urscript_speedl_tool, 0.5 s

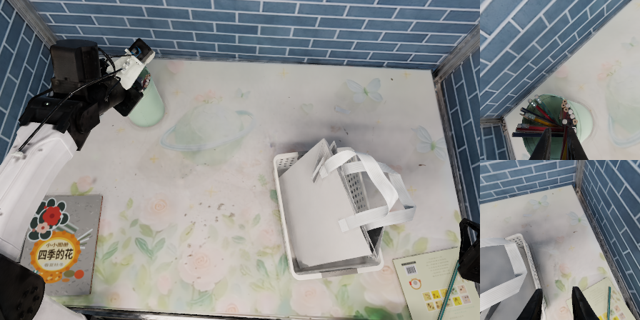R 385 498 66, 16 65 74, 96 6 -26, 29. L -229 577 404, 20 64 74, 72 42 -55, 16. Camera 796, 1 94 34, 100 -1 0

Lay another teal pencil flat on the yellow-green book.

speedl(in_tool([0.084, -0.116, -0.023, 0.36, 0.31, -0.12]), a=5) # right
rq_move(159) # right
speedl(in_tool([-0.007, 0.005, 0.032, -0.01, 0.03, 0.10]), a=5) # left
rq_move(212) # left
